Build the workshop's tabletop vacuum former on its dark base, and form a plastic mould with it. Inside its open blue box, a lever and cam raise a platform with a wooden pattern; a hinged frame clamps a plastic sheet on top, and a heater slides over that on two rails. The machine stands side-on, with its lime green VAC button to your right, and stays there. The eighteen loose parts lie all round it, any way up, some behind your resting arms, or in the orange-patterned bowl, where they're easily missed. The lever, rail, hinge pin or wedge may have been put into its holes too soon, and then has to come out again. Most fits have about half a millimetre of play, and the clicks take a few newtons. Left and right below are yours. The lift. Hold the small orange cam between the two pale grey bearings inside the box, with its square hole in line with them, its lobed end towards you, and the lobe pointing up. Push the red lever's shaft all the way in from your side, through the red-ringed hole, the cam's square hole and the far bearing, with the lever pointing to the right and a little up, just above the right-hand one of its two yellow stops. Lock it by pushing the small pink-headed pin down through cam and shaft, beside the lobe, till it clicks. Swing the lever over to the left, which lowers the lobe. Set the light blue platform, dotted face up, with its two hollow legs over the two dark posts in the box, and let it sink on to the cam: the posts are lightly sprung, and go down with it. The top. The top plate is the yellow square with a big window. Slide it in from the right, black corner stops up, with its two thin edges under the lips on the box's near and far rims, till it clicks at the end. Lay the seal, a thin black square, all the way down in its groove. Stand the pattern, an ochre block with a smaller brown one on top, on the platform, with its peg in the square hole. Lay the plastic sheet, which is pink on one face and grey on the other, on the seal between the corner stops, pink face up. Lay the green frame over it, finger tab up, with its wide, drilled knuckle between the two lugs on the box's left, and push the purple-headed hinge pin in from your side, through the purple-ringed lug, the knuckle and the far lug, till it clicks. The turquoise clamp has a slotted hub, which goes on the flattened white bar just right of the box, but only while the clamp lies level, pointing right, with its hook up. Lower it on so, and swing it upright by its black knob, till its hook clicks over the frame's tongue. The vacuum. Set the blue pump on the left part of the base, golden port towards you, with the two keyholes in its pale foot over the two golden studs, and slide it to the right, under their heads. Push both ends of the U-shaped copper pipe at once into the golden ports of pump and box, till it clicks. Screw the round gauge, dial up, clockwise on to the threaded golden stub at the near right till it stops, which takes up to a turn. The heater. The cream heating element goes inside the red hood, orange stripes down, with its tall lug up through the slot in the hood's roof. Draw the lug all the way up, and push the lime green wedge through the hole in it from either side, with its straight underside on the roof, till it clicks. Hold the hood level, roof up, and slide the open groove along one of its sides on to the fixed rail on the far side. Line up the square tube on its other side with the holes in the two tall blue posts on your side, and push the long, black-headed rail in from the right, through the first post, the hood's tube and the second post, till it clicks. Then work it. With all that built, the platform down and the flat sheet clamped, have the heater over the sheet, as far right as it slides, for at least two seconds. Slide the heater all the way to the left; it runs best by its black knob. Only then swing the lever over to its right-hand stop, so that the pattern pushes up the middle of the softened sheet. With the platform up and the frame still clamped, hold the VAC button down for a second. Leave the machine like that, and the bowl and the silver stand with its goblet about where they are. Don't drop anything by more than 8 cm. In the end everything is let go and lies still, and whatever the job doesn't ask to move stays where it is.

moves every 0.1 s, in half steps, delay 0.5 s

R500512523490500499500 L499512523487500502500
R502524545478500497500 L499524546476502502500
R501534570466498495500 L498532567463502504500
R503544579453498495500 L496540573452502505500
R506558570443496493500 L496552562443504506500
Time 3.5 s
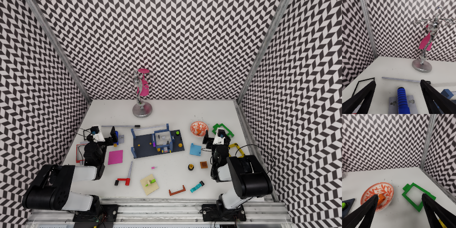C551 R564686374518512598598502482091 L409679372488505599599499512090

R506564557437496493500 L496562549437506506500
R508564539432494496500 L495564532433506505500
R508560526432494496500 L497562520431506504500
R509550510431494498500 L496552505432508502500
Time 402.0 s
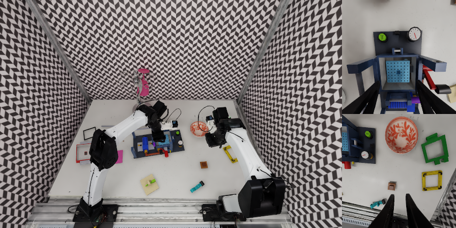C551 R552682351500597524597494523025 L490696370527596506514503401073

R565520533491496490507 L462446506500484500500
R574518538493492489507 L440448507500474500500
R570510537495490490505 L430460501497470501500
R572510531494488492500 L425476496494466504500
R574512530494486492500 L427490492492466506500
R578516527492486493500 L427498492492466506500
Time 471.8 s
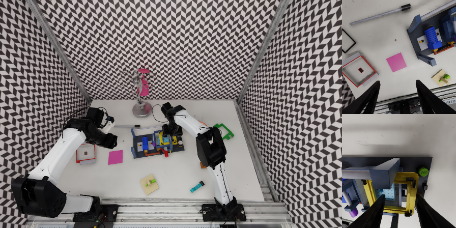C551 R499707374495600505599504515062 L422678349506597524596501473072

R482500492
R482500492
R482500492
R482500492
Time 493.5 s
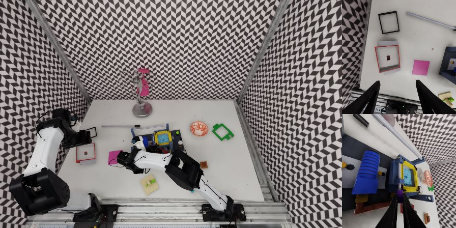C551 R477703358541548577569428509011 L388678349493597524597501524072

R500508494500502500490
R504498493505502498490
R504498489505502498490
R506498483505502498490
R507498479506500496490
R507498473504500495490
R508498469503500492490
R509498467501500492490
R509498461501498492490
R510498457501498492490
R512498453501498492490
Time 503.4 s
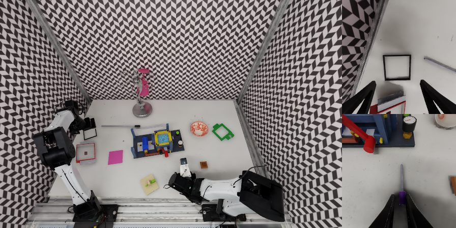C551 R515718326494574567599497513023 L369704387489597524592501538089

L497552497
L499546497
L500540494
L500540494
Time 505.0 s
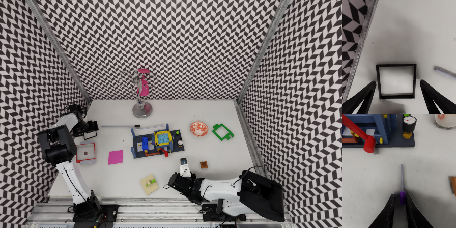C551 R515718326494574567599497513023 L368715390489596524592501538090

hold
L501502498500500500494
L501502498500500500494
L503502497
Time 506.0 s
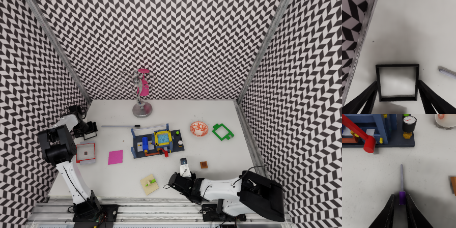C551 R515718326494574567599497513023 L367716389489596524592501539079

L503502497
L503502497
L503486497
L503466497
L504450495
L503432499
L501432503
L499436510506500502490
L497444514508500503490
L495446513509500503490
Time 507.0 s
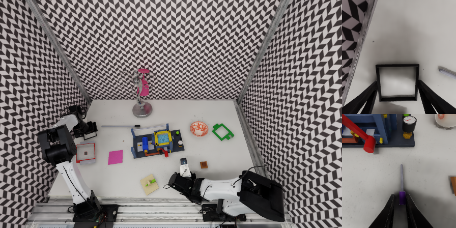C551 R515718326494574567599497513023 L367716389489597523592501539079

L494446517511500504490
L495446520511500504490
L496450518511500504490
L497460514509500503490
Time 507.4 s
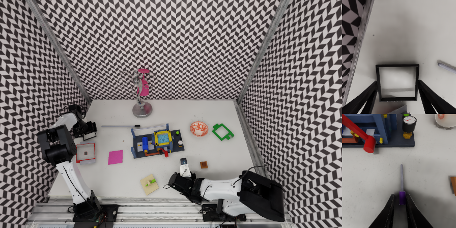C551 R515718326494574567599497513023 L368715387491598519592501539079

L500480506
hold
L503508499
L503508499
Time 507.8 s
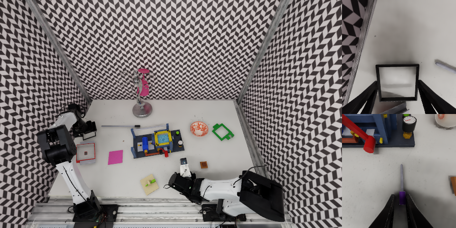C551 R515718326494574567599497513023 L368712388490598520592501539079

L503508499
L501508498
L501508498
L501508498
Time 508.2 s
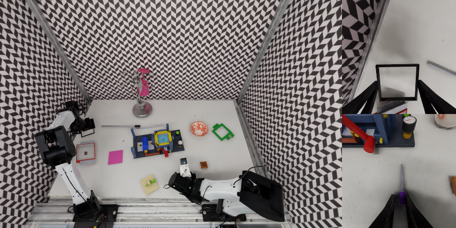C551 R515718326494574567599497513023 L367707389489597524592501539079

L501508498
L500506500
L500506500
R502488488 L525490496498508499490
R504476476 L549474492498514499490
R513466479495502496505 L567458483498520499490
R518460489494504494505 L582442477500524500490
R522460497491506490500 L581434475502524501490
R531470508484506486509 L574434468500524500490
R540478518478504484509 L572442461498524499490
R545482524474502483505 L574448456496524501490
R524488510479496487500 L553464463496518501490
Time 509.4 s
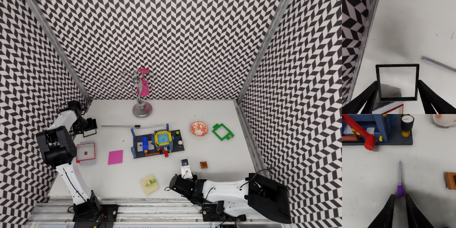C551 R517716323494576565599496513026 L373705388491597523594501534079

R521484507478492490500 L552464461496518501490
R526482509475492492500 L553464455497520501490
R540476520471496492500 L566458444496524501490
R521478512478492497500 L553462457498520499490
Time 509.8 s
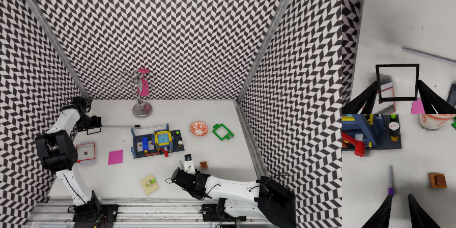C551 R523711326504580560599491505036 L385695385493596526597501523079

R523474506477488500500 L550460458500520500490
R531472502473488504500 L551466450498520499490
R545462509473492505500 L562464437496524501490
R524468504479488506500 L550468452497520501490
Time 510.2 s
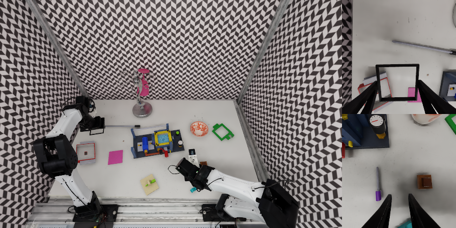C551 R530710329511586550599486502036 L393690380496597525599501514079

R518470496480484510500 L545468448497520501490
R520470490479484512500 L543474441496520501490
R534458495480490516500 L554472428496524501490
R516464497487488514500 L543476443496520501490
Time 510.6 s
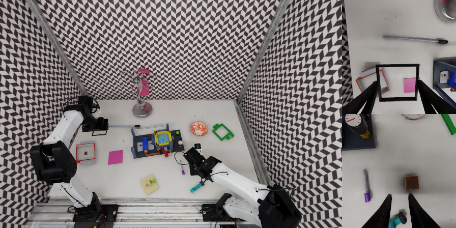C551 R538708331514591539599485500036 L402684375498597526600501504079

R497486497492484512500 L543474443498520499490
R485510499495484509500 L545478442496520501490
R485520506497486508500 L559476432496522501490
R489518507498490506500 L572478455496516501490
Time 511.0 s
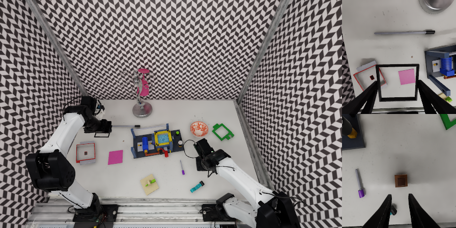C551 R546705332511595528599488500036 L409679368501597526600501494079

R489512509501492504500 L575486484494504500490
R488502511502492505500 L574494506491494501490
R488500511502494505500 L570500530495486502490
R489500509502494505500 L564506541497480503490
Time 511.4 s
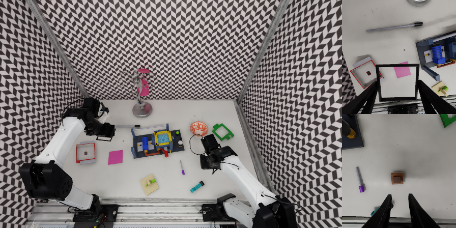C551 R548703331507597524600492503036 L417674360503597526599501484079

R489500507502494505500 L561512544496476505490
R492500506502494505500 L537508534498478506490
R494500504 L540510531498478506490
R497502501 L547512529501478504490
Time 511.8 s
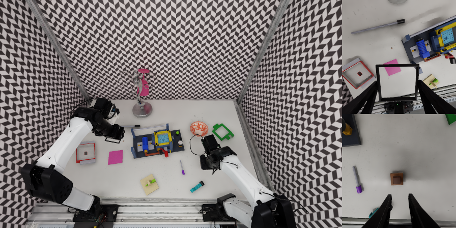C551 R548705331507597523600492504036 L431672358507597523597498476079

L566514535501478504490
L547514524501482504490
L545518524502480505490
L547518523502478507490
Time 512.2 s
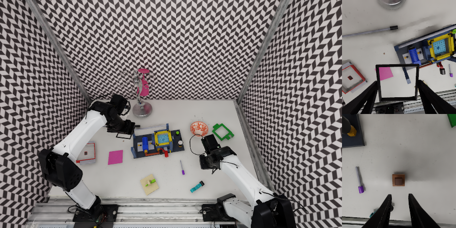C551 R547705332504597524600494506036 L442674364506598521599498483079

L568520530504478506490
L552518520502484505490
L549524512502484507490
L550524515504480506490
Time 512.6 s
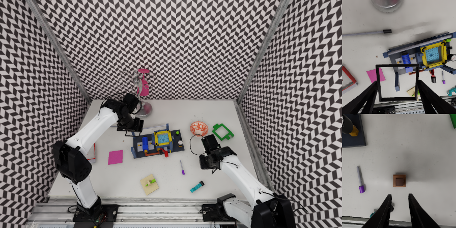C551 R547705332503597524600495507036 L452676368504598520599498489079

L565528520506480506490
L549524511504484506490
L549528506504484506490
L550526509506482506490
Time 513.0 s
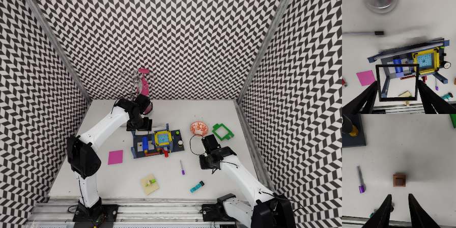C551 R547705332503597524600495507036 L462680371503598521600498496079

L566532512509480505490
L551528507506486506490
L544532500504484506490
L537526504507484504490
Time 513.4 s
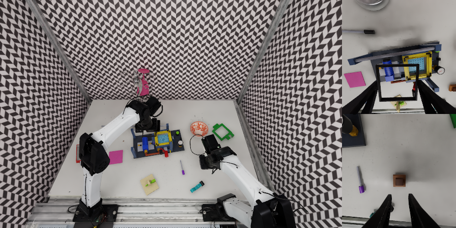C551 R547705332503597524600495507036 L472684371501598521600499501079

L538524507509484505490
L535524502506488506490
L524528504506490506490
L511528506506492506490
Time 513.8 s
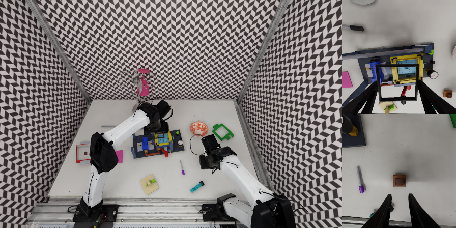C551 R547705332503597524600495507036 L483688371500598522600499506079

L499528508506492506504
L497532508504494508490
L499534504504496508493
L499528504504496508493
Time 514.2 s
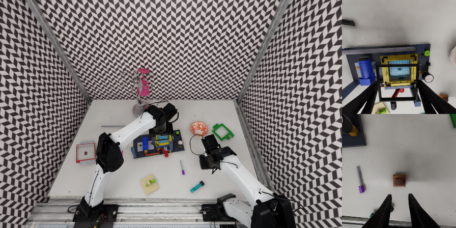C551 R547705332503597524600495507036 L489692371499597523599498511079

L497530501504498508493
L495528502504498508490
L495528502503498510490
L495522502504498508490
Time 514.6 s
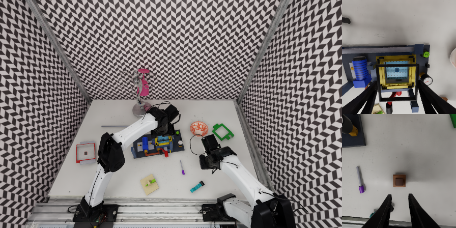C551 R547705332503597524600495507036 L490694371499597524599497514079

L494518504504498508490
L495518502504498508490
L493516502504498508490
L493516502503498510490
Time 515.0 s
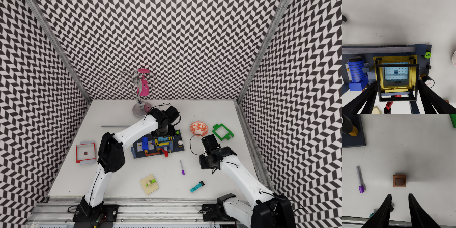C551 R547705332503597524600495507036 L491696371499597524599498514079

L492514499501498509490
L493512502503498510490
L494512500502498507490
L494512500500498506490
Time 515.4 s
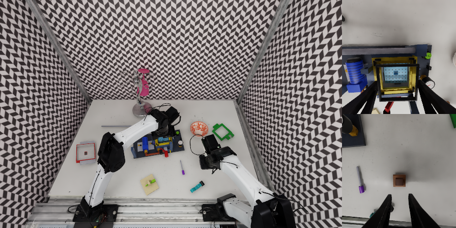C551 R547705332503597524600495507036 L491697371499597525599497514079

L494508498
L496506499
hold
hold
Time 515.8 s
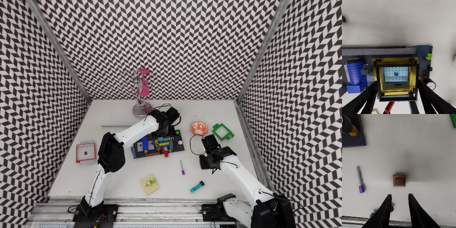C551 R547705332503597524600495507036 L491698372498597526599498514079

hold
hold
hold
hold
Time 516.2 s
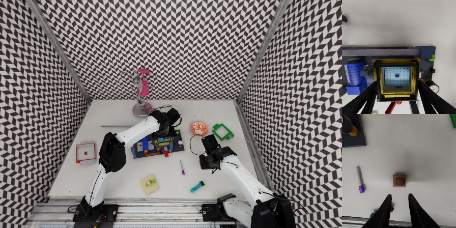C551 R547705332503597524600495507036 L490699372495596526599500515079

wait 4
L502498501
L502500501503502499490
L503504499
L501506498
L499508497
L498506499
hold
L500504500
L498504499
L498506499
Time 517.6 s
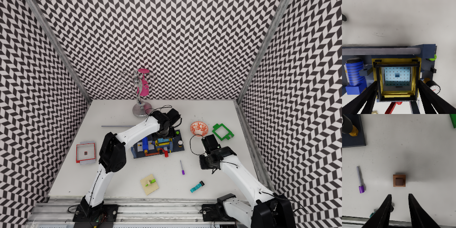C551 R547705332503597524600495507036 L490700371495597525599501515079

L498504499
hold
hold
hold
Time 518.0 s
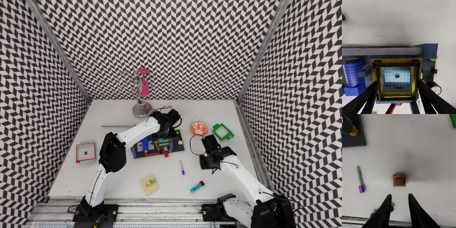C551 R547705332503597524600495507036 L490700371495597526599501515079

L498496499
L497492501504500501490
L497488501
L497484501
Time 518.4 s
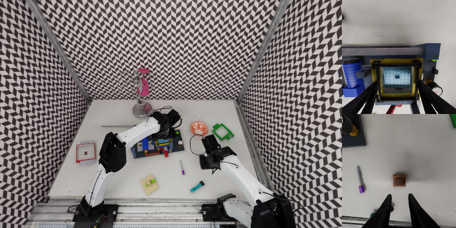C551 R547705332503597524600495507036 L490701371495597526599501515079

L497486501
L497488503
L499490504
L499490504
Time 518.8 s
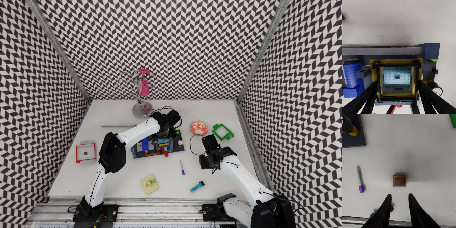C551 R547705332503597524600495507036 L490701371495596526599501515079

L499494504
L497496501
L497498501
L497500501
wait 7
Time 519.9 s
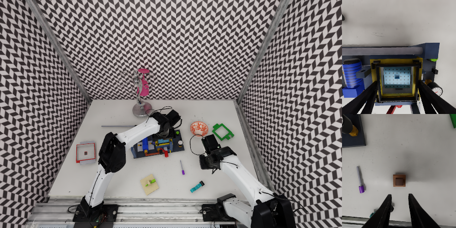C551 R547705332503597524600495507036 L490701371495596527599501515079

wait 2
L494496504502498501490
L492492506
L492488506
L492484506
L492486506
L494488506
L496490507
L496492507
L494494506
L494496506
L492498506
L492500506
L492500506
L494500504
L494500504
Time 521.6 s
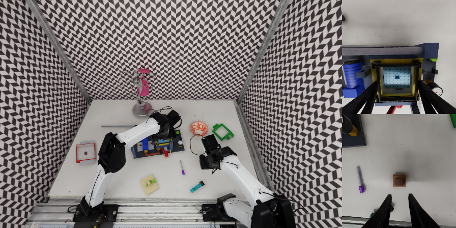C551 R547705332503597524600495507036 L490701371495596528599501515079

L494500504
L494500504
L497500503
hold
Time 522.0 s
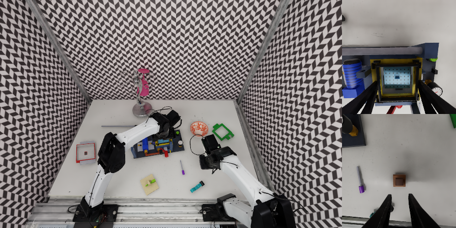C551 R547705332503597524600495507036 L490701371495596528599500515079

L497500501500498500514
L500500500501500498505
hold
hold
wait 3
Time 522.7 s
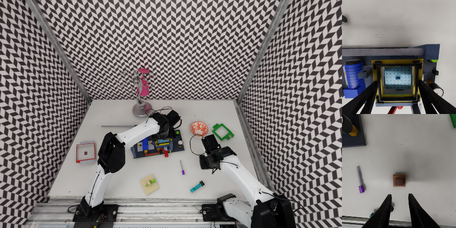C551 R547705332503597524600495507036 L490701372494596529599501515084

L501500496499500497506
L501500496498500499506
hold
hold
hold
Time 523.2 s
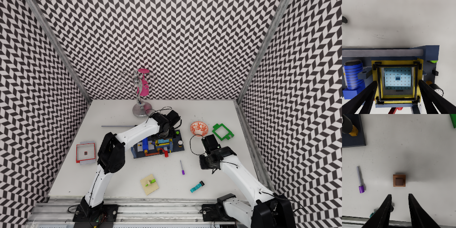C551 R547705332503597524600495507036 L490701372494595530599501515084

hold
L497500497
L493500496
L492500497
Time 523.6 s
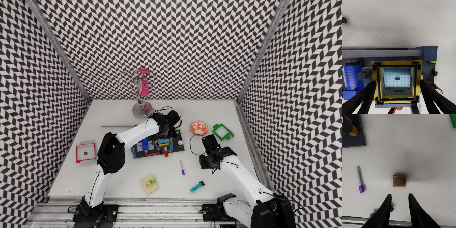C551 R547705332503597524600495507036 L490701372495595530599500515089

L493500496
L494500498
L494500498
L494500498
L494500498
L494500498
L496500499498500499495
L496500499500500500495
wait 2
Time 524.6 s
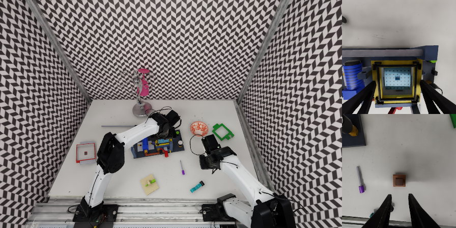C551 R547705332503597524600495507036 L490701372496595530599500515089

hold
hold
hold
hold
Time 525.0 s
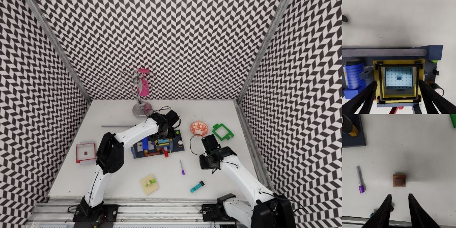C551 R547705332503597524600495507036 L489701372495596529599500516085

hold
hold
hold
L502500501500500500494
L502500501500500500494
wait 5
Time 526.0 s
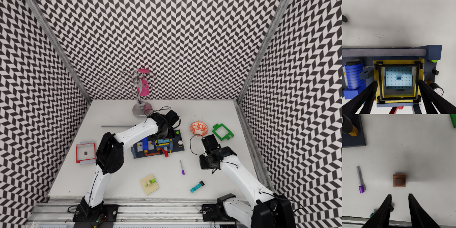C551 R547705332503597524600495507036 L489701372496596529599499515081

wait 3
L498500499499500502511
L498500499499500502511
L499500502500500500507
L504498506
L506498506
L506498506
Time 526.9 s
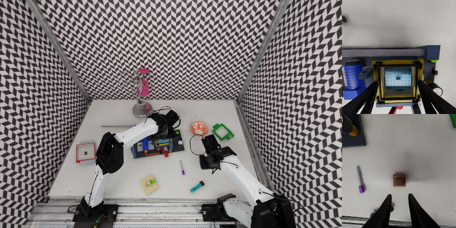C551 R547705332503597524600495507036 L489701372496596529599499515082

L506498506
L506498506
L506496506
L505492504
L503490503
L502490501
L502472501
L500456500
L499462497
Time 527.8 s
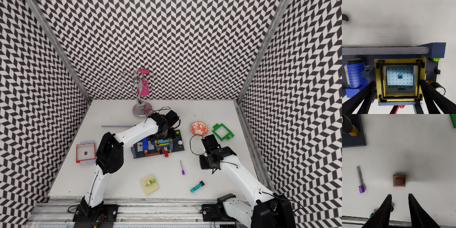C551 R547705332503597524600495507036 L489701371495596528599501515090

L494484492
L489506488494500506500
L491508489494500506500
L494506494
